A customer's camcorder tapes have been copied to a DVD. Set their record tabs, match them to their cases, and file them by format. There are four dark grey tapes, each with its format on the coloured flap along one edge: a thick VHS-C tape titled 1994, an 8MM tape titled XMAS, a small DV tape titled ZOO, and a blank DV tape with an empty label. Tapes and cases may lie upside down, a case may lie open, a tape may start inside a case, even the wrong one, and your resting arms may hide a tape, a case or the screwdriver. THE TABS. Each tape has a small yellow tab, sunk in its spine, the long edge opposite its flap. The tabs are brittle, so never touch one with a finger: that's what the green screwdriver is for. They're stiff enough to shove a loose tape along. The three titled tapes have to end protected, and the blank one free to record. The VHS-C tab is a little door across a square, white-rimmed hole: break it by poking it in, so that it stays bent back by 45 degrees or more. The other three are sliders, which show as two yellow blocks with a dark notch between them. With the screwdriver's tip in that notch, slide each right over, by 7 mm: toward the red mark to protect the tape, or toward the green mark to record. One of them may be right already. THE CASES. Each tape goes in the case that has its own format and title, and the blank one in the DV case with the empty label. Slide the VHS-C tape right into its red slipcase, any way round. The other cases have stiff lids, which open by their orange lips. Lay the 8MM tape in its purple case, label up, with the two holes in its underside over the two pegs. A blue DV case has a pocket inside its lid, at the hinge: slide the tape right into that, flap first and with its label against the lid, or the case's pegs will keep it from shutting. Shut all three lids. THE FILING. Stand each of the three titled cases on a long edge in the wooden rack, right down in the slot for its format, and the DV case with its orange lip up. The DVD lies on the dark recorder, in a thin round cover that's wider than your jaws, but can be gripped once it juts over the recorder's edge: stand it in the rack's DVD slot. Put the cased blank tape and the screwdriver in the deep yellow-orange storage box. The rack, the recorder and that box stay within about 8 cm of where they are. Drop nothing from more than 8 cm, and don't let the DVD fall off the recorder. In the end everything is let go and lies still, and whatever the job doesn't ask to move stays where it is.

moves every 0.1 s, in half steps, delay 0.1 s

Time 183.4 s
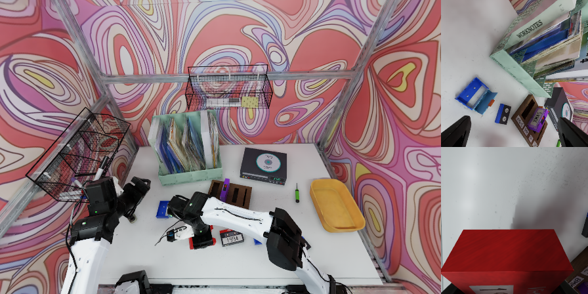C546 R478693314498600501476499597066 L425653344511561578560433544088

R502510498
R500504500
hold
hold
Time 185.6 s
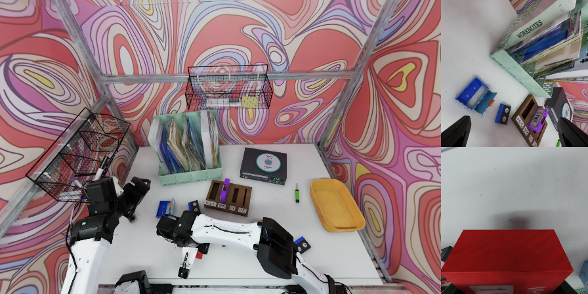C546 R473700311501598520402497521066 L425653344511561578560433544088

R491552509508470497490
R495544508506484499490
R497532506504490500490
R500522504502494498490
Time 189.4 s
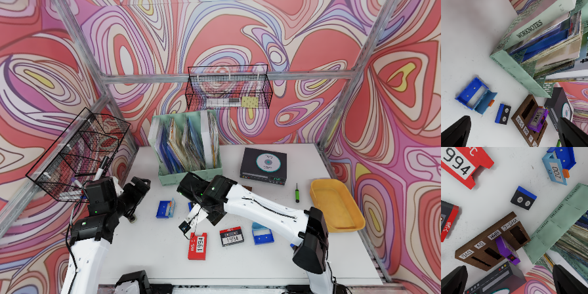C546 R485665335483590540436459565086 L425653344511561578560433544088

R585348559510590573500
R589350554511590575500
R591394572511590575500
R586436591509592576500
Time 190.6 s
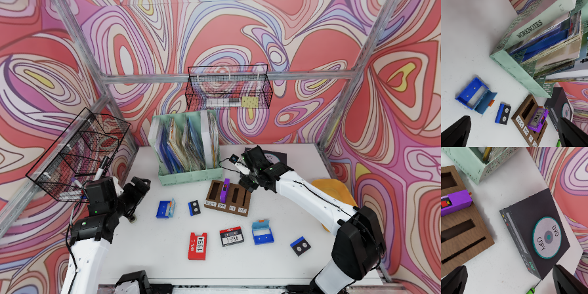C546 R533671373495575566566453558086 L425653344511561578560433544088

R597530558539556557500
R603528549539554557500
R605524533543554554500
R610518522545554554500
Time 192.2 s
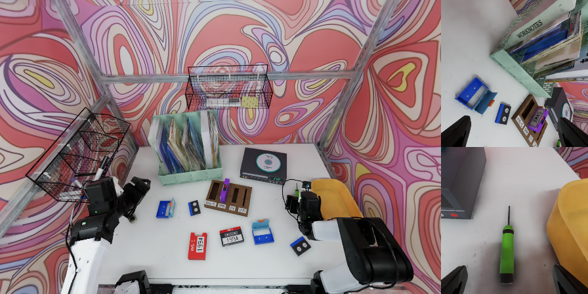C546 R588704361521557579597496477086 L425653344511561578560433544088

R501468510518502504500
R501478508512502503500
R500488504508502501500
R500492504
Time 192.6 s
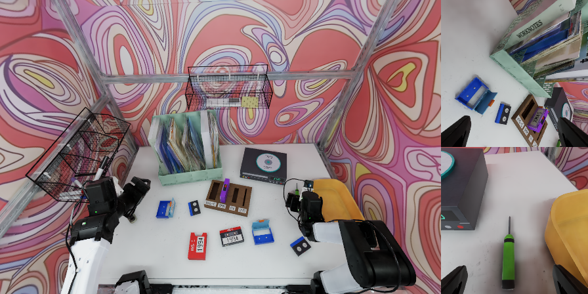C546 R588700363521551583597500475086 L425653344511561578560433544088

hold
hold
hold
hold
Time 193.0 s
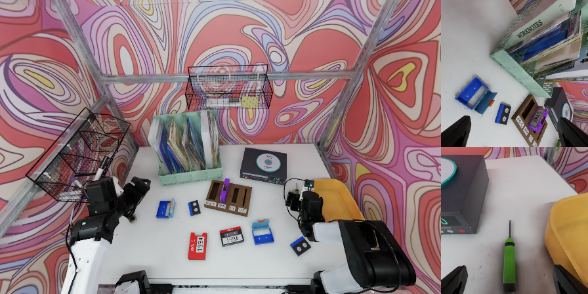C546 R588699363521550584597501475086 L425653344511561578560433544088

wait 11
R502502498498500500460
R500502498498500500460
R500502500498500500476
hold
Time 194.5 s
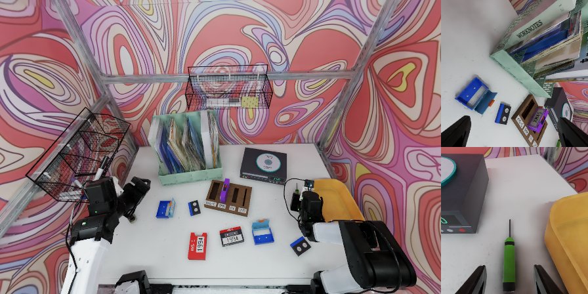C546 R588700363521550584597501475046 L425653344511561578560433544088

hold
hold
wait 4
R501516516
R503534530
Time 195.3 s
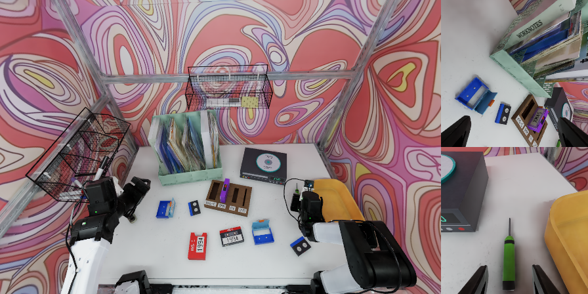C546 R588700363521551583597500475043 L425653344511561578560433544088

R503546540
R506540546506500499500
R506518544512500499500
R508506541514500499500
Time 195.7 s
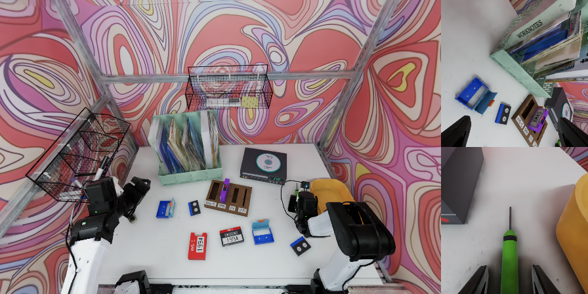C546 R588710366521555581597499475043 L425653344511561578560433544088

R506500528512500499500
R505500516508500499500
R503500506
R502500504
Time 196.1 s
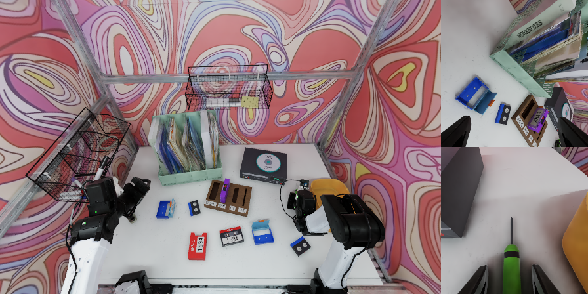C546 R589710370522551583597500475043 L425653344511561578560433544088

R502500504
R502502504
R502502502
hold
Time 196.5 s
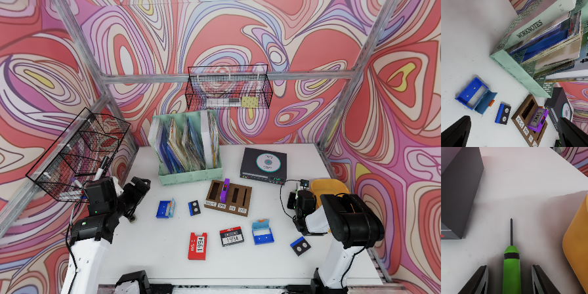C546 R589710370522551583597500475043 L425653344511561578560433544088

hold
hold
hold
hold
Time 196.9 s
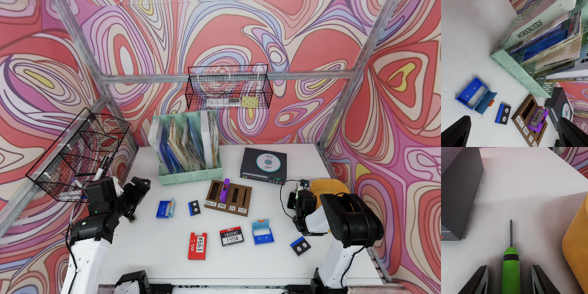C546 R589710371522550584597500475043 L425653344511561578560433544088

R500500500498500500460
R500500500498500500460
R500500500498500500480
R500500500498500500486
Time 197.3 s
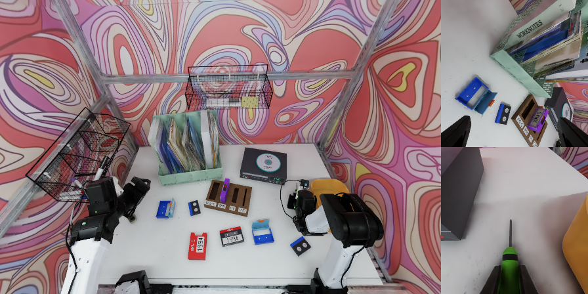C546 R589710371522550584597500475015 L425653344511561578560433544088

R502500500500500500486
R502500500500500500486
hold
hold
hold
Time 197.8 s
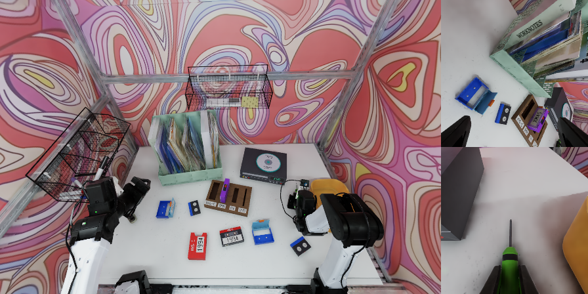C546 R589710371521550584597500475016 L425653344511561578560433544088

hold
R500484498 L519520512490504505485
R500468500 L538542527481508512485
R495444506500496502490 L570570538472512525492
R489424515500492504490 L584588547465510535500
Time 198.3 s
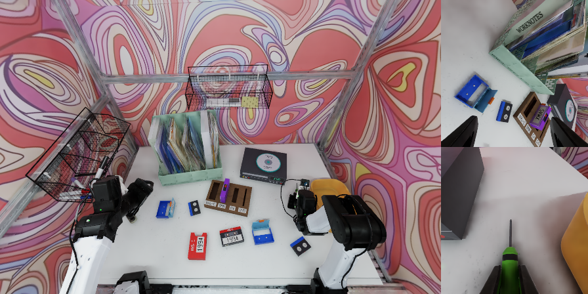C546 R589709370521551583597500475016 L430656345512566574564438544074

R480406522501484506490 L590590540474508546500
R470404521497476510490 L585586535483504554500
R463394509491472511490 L578582521499504556500
R460386499487472511490 L575590512505504556500
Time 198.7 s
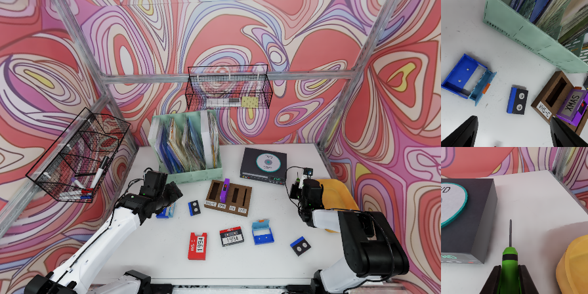C546 R587688376513547587598505483016 L451677350503582557585468542074

R473380484482484506490 L570598492513506557500
R490382475480496500490 L566602478517510559500
R508396457475512494490 L550582474522508550500
R521406446473522490490 L536560479526506542500
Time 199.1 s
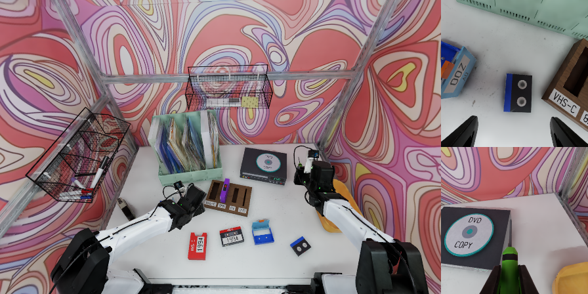C546 R585666377507547588599506488016 L465693345489581558595490531074

R527428439475524490490 L511524493522500526500
R523444440477522490490 L496504504517494515500
R514478453481516494490 L487494507513492509500
R507498467486512497490 L486498503507494507500
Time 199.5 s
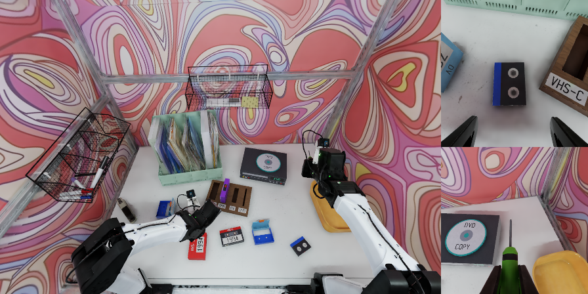C546 R589651371518553583598500479016 L469699343483574565596499526074

R500506482492506499490 L486502499505496508500
R499498490 L486504497501496508500
R496490496 L488506495501496508500
R496488498 L492506497499498506500
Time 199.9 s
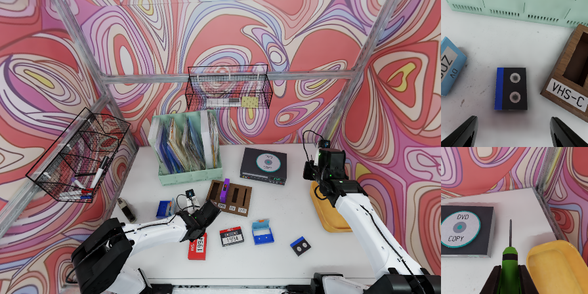C546 R590653368521558579597497476016 L469698344481572567596499528074

R496488498 L494506495
R498486500 L496504496
R500488500 L498502496
R500492502
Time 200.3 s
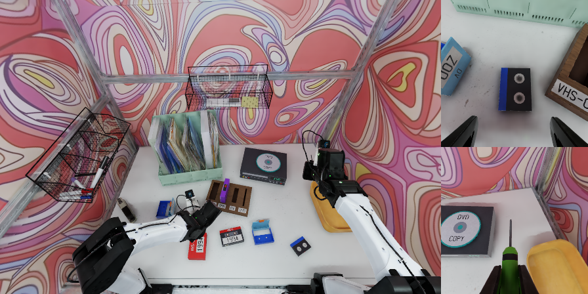C546 R589652368521557579597498475016 L467699344479571567596501529074

R498496502
hold
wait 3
L501520510
L498538518
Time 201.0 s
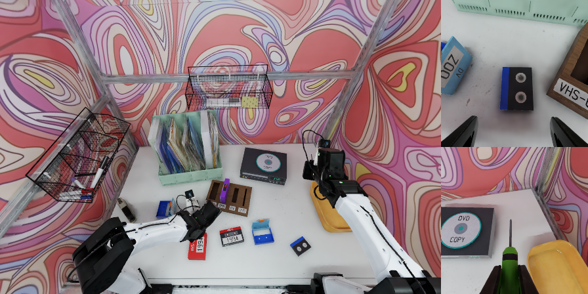C546 R589651368521557579597498475016 L467699343478572566596502529074

L496552524
L496554528
L503538530504502496500
L506528528505504494500
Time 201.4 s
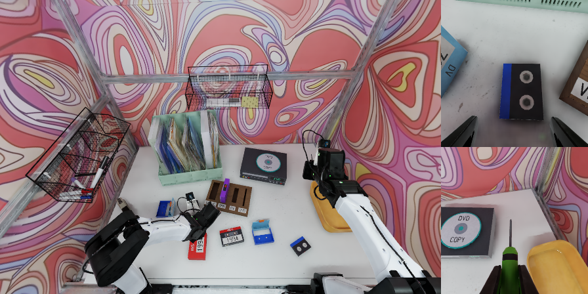C546 R589651368521557579597498475016 L465707345476572565595505530074

L510514521503504494500
L507506515503504494500
L507502509501504494500
L507502507500504496500
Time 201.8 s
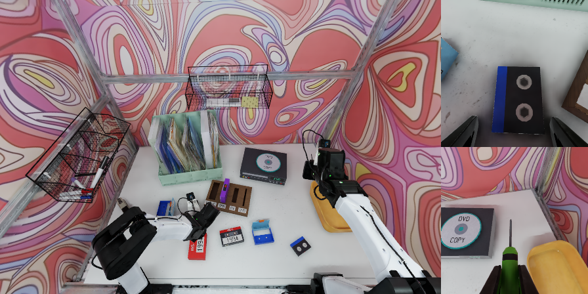C546 R589651368521557580597498475016 L466710348477571567595502530074

L504502504
L502502504
L502502504
hold
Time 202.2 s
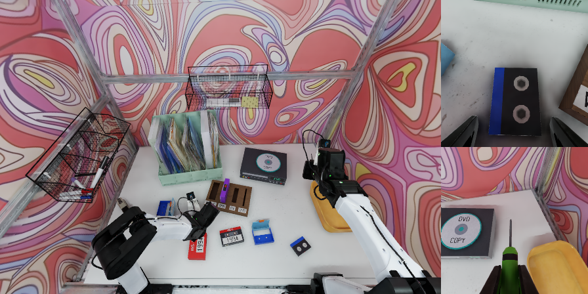C546 R589651368521556580597498475016 L466710348478571567596502529074

hold
hold
hold
hold
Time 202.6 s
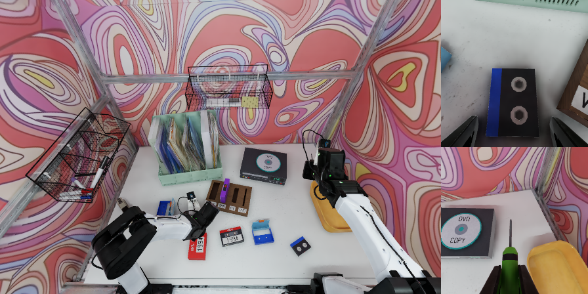C546 R589651368521556580597498475016 L467710349479571567596501528074

hold
L498500498500500500460
L498500498500500500460
L498500500500500500460
L500500500500500500460
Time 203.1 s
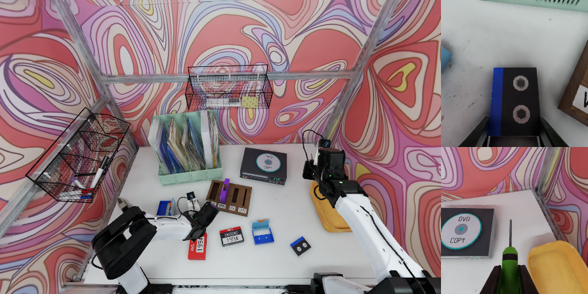C546 R589651368521556580597498475016 L466710348479571567596502528047

L500500500500500500460
L500500500500500500460
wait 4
R480502502502498522490 L500480500
R460504503504498542490 L500462500
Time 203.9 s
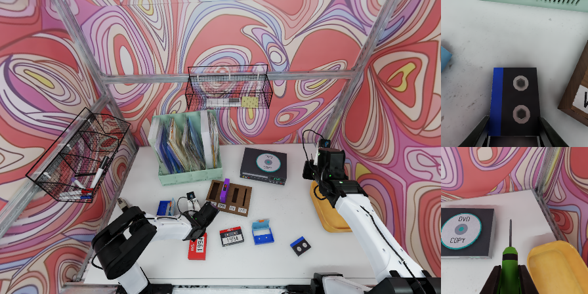C546 R589651368521556580597499475016 L466710348479571567596502528047

R434506504502496572490 L518440504503502490490
R416508501498496593490 L541418514506502477490
R403508494489496607490 L577392527512504455490
R396510487482496614490 L599382530515504440490
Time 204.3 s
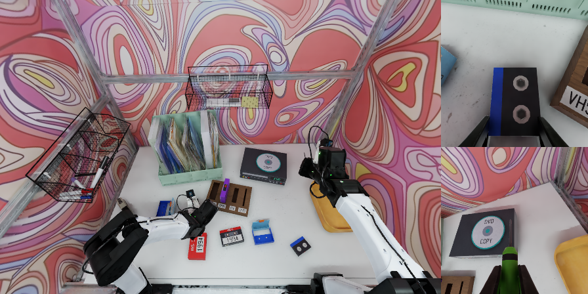C546 R579649369498556582591535478015 L470702349485572567596495527047

R394508477472494617490 L611368524516508428490
R391506469464494618490 L618358522515510422490
R394498463454492616490 L632356521517524422490
R398490457448492615490 L647354523522536426490
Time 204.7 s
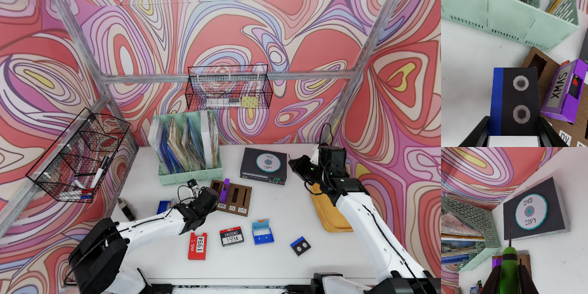C546 R563648367465554576560575474016 L484685354510568572590463522047

R403482450439490612490 L663366528533556437490
R407478442435488608490 L677370531545572446490
R414472437429484603490 L677370531565580458490
R422468433424482599490 L673368525577584465490
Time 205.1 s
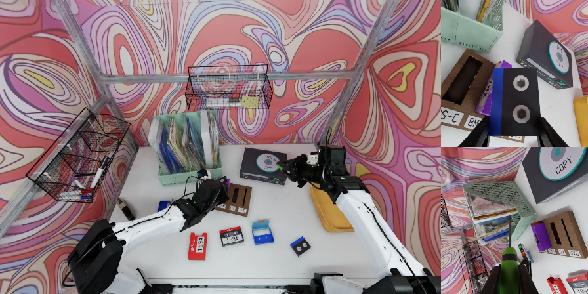C546 R552643362439547564524588458016 L502675357541556572582443498047

R436468437427480585490 L644364514580572469490
R449472442434482570490 L619356504578562469490
R468484459452486546490 L582368497562544473490
R481494472466490529490 L554388495544528476490
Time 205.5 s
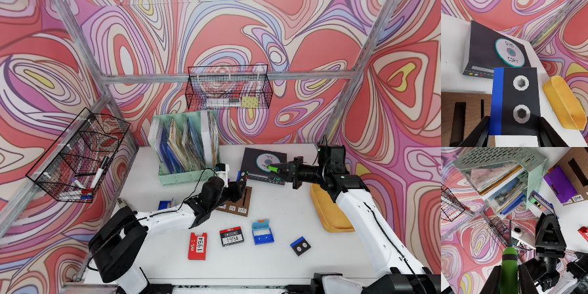C546 R542638354419535547495576436016 L519668359568533566570442458047

R490502483477494516490 L536412495530516481490
R495506488485496509490 L526430498523510484490
R497508490487496507490 L522438500519508486490
R499510492488496505490 L520442500515506487490
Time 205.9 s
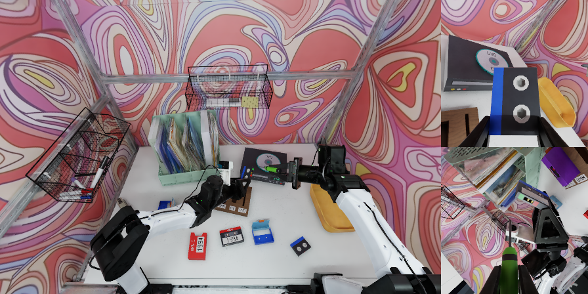C546 R541636352415532543491570430016 L523662359574523563563444446047

R499510494490496505490 L516452501513504489490
R502508496494498503490 L510468499507502491490
R502504498 L504488500
hold
